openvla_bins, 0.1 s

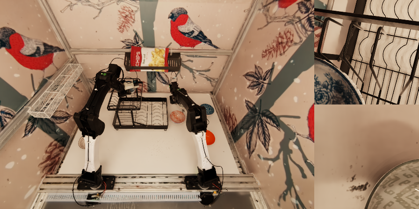R 165 -28 1075, 19 17 97, 98 -13 -16, 39. L -189 -79 873, 38 25 89, 24 90 -36, 6. Camera 861, 1 -65 -76

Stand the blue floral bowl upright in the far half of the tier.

128 128 128 127 129 127 109 128 128 128 128 128 128 0
